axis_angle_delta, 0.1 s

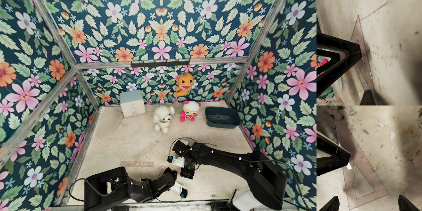R 188 -112 27, 2 2 -100, 94 -33 1, 75. L 177 -48 13, 55 -61 -57, -45 36 -82, 0. Camera -47 37 824, 69 0 -73, -3 -100 -3

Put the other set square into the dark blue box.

right position: -0.4 -0.5 -1.6; rotation: -0.83 0.56 -0.03 1.8; gripper: 7.6
left position: 0.3 0.4 -0.9; rotation: 0.94 -0.04 0.35 0.4
